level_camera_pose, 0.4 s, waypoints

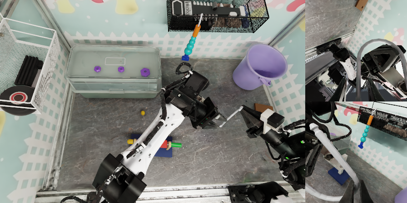R 361 486 191, -59 10 80, 74 -32 59, 7. L 272 503 146, 87 40 -29, 49 -74 46, 29. Camera 750, 6 91 40, 100 -7 0
R590621298441510580574468559007 L568626287587540471549426546029

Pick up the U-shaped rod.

R590621298441510580574468559000 L571627287588540473548426546028
